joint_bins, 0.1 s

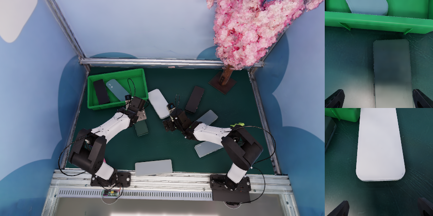R joints 48 103 53 4 11 10, 333 -4 57, 61 35 -71, 50 -86 0, 92. L joints -23 92 54 -29 -21 -38, 341 219 73, 48 18 -86, 32 -95 -2, 91. Camera -88 38 989, 46 1 -89, 3 -100 0

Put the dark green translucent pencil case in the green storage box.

128 128 128 128 128 128 255 123 128 126 130 126 125 255
